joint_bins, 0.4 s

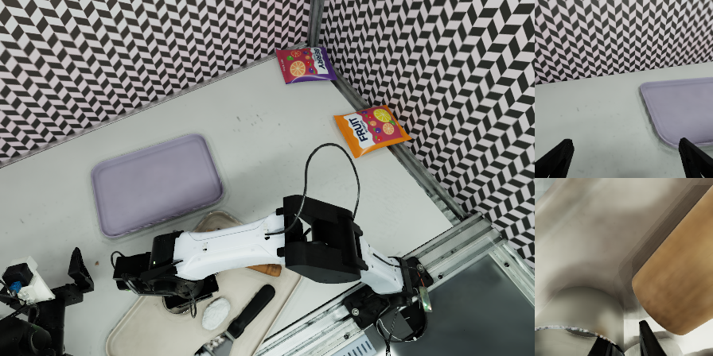R joints 61 124 95 -61 -1 69, 195 62 23, -2 1 -100, -14 -99 0, 23. L joints 3 90 13 69 16 3, 368 282 112, 96 -22 -16, -22 -98 -2, 93. Camera -3 -5 804, 42 -23 -88, -48 -87 -1

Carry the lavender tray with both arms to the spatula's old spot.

128 128 128 128 128 128 65 128 128 128 128 128 128 255
